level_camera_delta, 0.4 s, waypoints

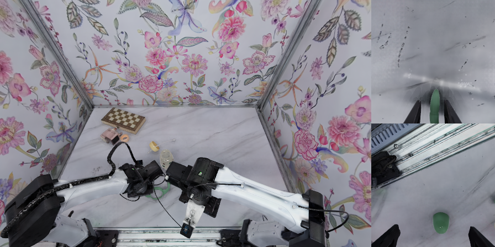R 51 633 157, 5 100 -2, -90 6 43, 80. L -195 775 252, -9 98 20, 98 5 20, 26. Camera 798, 0 77 64, 100 0 0

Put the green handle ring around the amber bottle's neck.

R500500500500500500499 L500501500500501500495
